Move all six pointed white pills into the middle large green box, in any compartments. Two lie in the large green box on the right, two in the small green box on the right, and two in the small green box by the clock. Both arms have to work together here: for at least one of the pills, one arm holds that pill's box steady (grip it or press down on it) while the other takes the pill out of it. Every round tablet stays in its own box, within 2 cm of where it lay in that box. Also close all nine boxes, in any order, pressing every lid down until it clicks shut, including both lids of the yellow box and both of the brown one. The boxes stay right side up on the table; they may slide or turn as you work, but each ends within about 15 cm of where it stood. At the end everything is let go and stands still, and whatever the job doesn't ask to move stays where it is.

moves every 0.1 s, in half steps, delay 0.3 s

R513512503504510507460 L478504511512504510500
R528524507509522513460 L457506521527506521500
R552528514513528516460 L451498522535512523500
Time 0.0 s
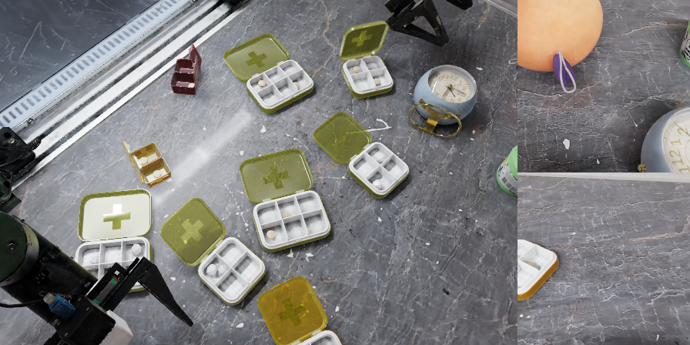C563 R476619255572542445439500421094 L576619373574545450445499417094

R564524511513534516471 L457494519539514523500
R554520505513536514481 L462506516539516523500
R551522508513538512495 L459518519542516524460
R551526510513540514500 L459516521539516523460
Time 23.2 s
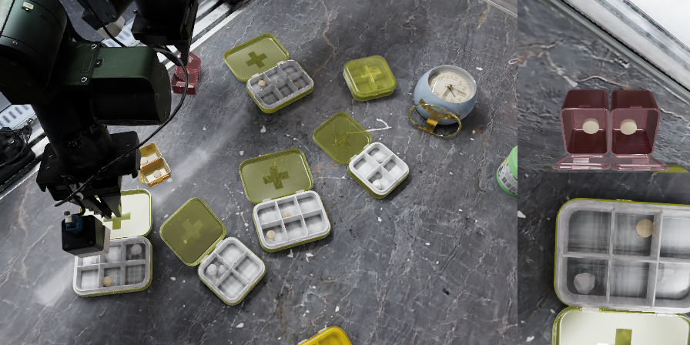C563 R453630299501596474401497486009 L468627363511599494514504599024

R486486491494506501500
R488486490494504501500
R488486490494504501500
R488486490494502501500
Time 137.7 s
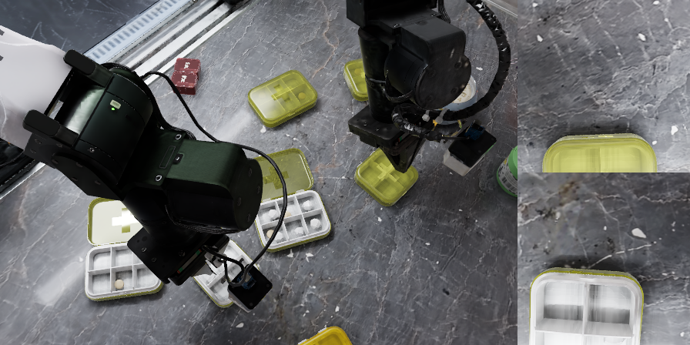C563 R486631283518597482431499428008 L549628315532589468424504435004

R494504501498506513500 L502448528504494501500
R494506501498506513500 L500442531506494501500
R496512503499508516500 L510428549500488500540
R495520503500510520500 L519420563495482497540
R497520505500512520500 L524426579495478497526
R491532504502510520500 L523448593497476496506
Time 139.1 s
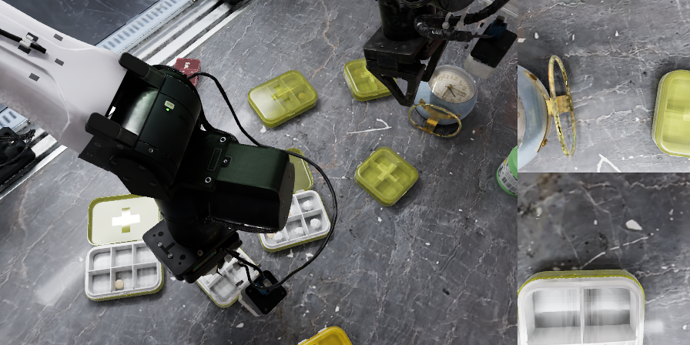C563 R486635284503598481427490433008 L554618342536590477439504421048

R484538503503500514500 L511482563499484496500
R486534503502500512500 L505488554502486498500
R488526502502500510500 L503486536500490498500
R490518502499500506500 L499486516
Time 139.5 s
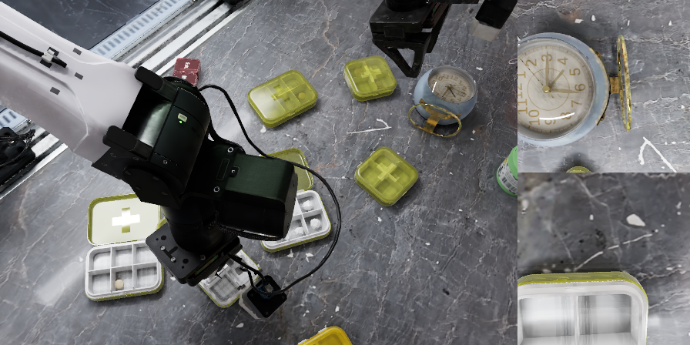C563 R486638284500598482427488432008 L558616353539590480447504415048

R492516502499500506500 L499490515
R492516502 L497490515
R490516502501500506500 L499490515
R493516493495500507507 L498492513
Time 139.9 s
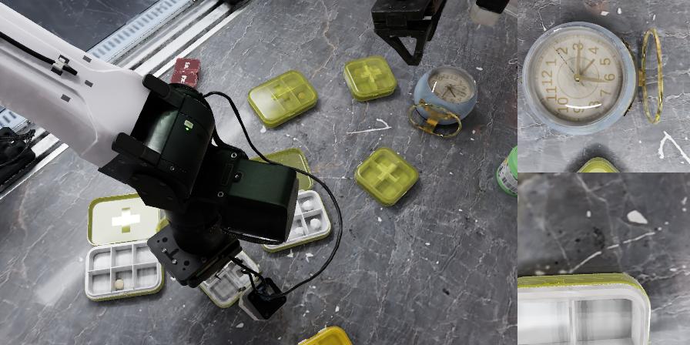C563 R485640284498598482427487433008 L558616355540590481449504414048

R493514485491500506507 L500494510
R493512487491500506500 L499500506
R496508491495500503500 L499502504
R493516495497500505500
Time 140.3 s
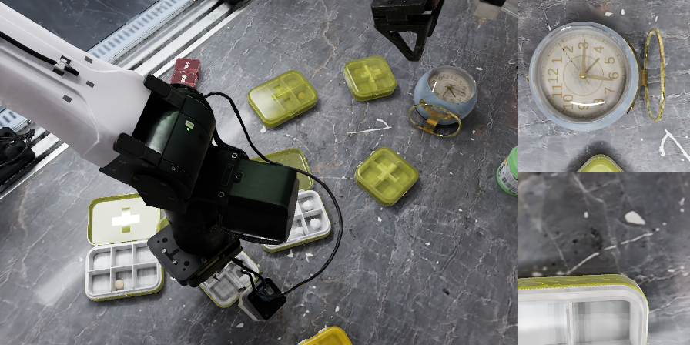C563 R485640283497598481428485433014 L558614357541589480450504413048

R492524500499500506500
R490536502502500510500
R487546505504500511500
R487544505504500511500
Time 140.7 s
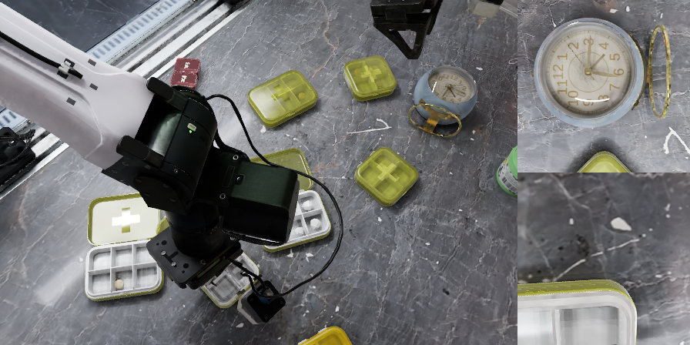C563 R484640282496598479428482433014 L558614357541589481451504413048

R489542504504500509500
R489542504506500509500
R489542504506500509500
R487542505506502509493
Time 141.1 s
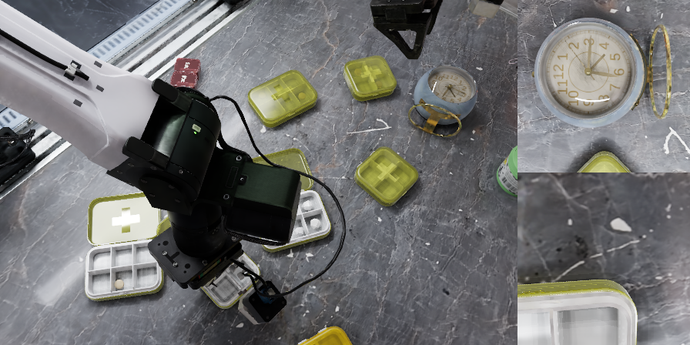C563 R484641282495597478428481433014 L558614357541589481451504413048

R487542505506500507493
R489542506506500507500
R491542508507500505500
R494542509509500504500
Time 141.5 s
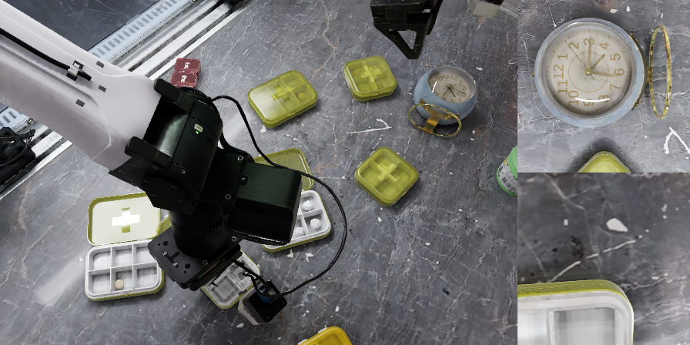C563 R483641281493597476428479433006 L558614357541589481451504413048

R494544509509500504500
R500522508508500498500
R507502505505500493500
R506482509508500488500
R505462515509500484500
R509442513506500478500
R508430509503500477500
R523450524509508476500
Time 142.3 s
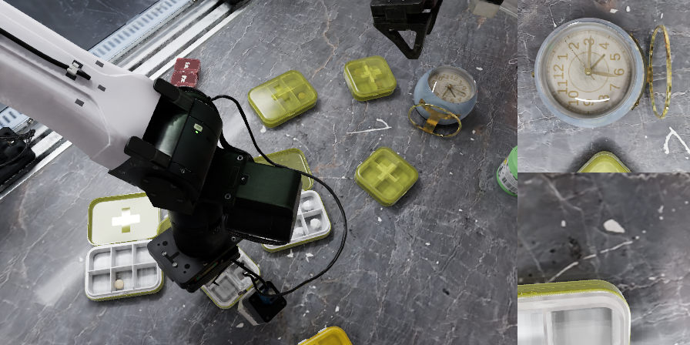C563 R484639282495597478428481433005 L558614357541589481451504413048

R539476543518518476500
R558494562525526474500
R575494568528530470500
R561500549521524475500
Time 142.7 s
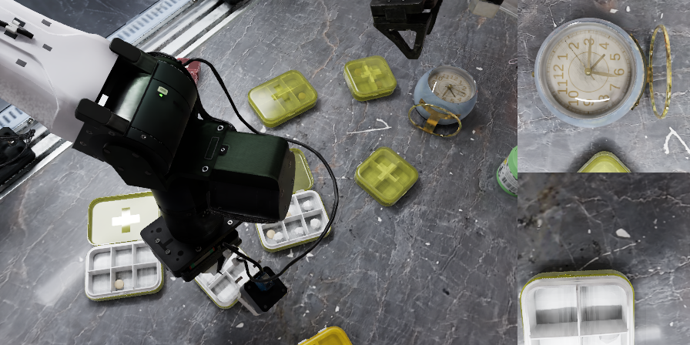C563 R488631284506598479424491435005 L558614357541589481451504413048

R561504547524528477500
R563504550526530478500
R556502544523524481500
R556500544523524481500
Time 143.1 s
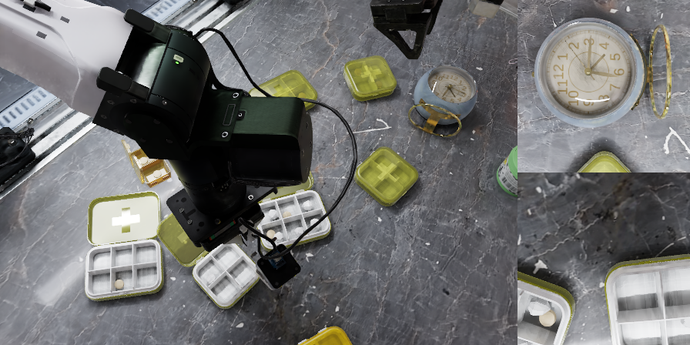C563 R496629292516598486417506445005 L558614357541589481451504413048

R549502539521522483500
R550502537519522484500
R543504532518518486500
R536508527514514489500
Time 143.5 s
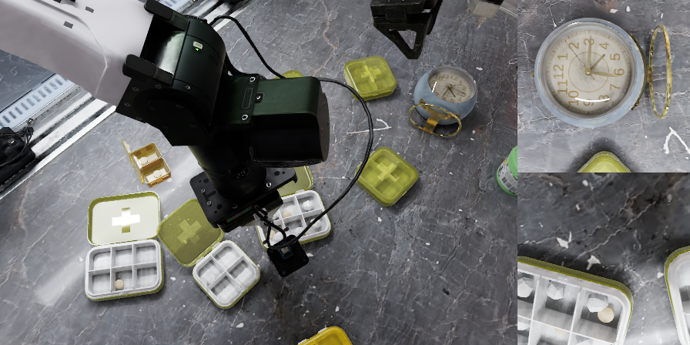C563 R504629298522597492411517457005 L558614357541589481451504413048

R531510522513510491500
R529512521511508492500
R526512519509506492500
R526512517507504494500
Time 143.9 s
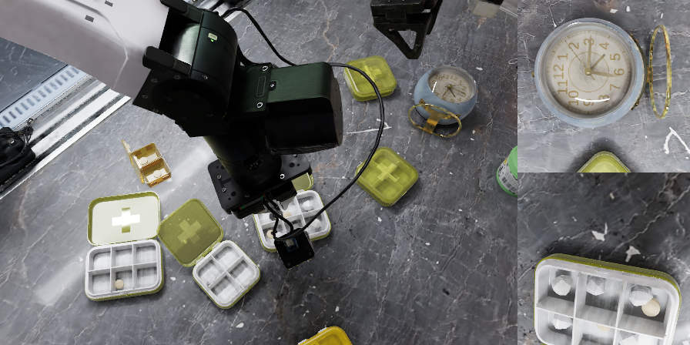C563 R508630302526596496409523465005 L558614357541589481451504413048

R526512517507504494500
R524514518507504494500
R519510514507502494500
R517506511505500495500
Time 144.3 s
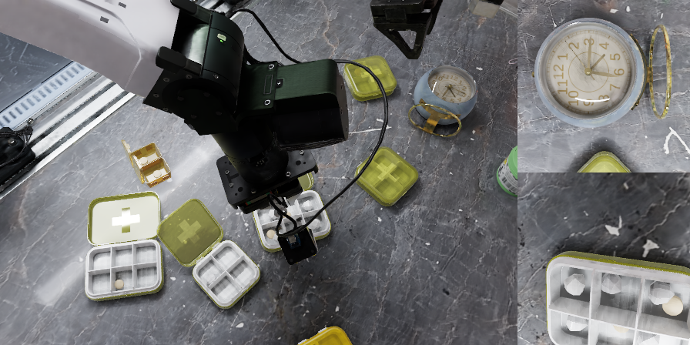C563 R511631304527596497408525469005 L558614357541589481451504413049

R514506507505500495500
R511506506
R509506506
R507508507
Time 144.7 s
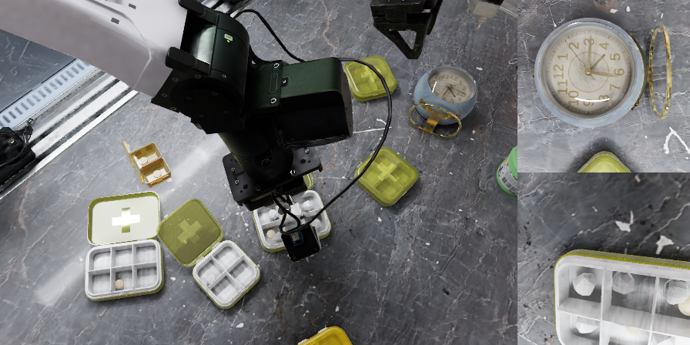C563 R511632305528596497408526470005 L558614357541589481451504413049

R505508505
R503508504
R500504502
hold
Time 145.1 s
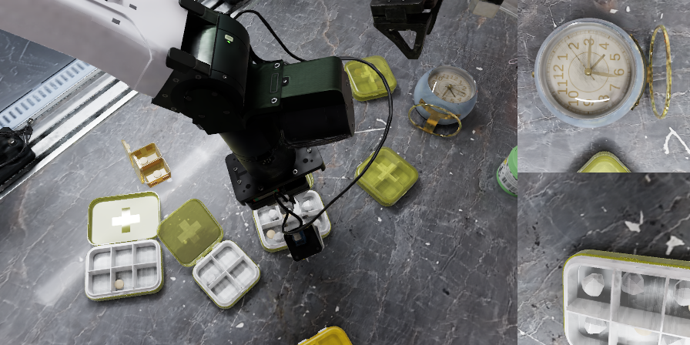C563 R513632305530595498409528471005 L558614357541589481451504413049

hold
hold
hold
hold
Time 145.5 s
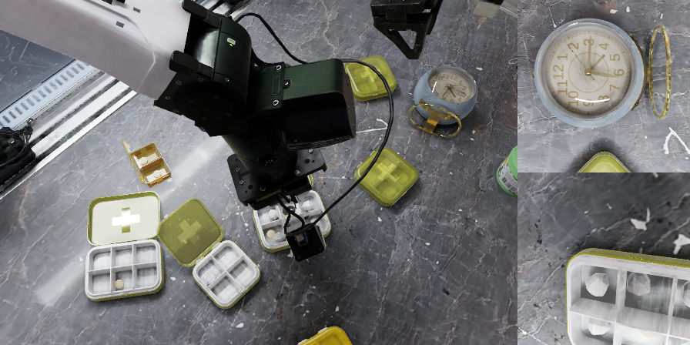C563 R513632306530595499409529471005 L558614357541589481451504413049

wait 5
R475492489493494506494
R452480477484488509494
R426476466476478511509
R412466459469472510509
R439462463474478503508
R441466461473476506500
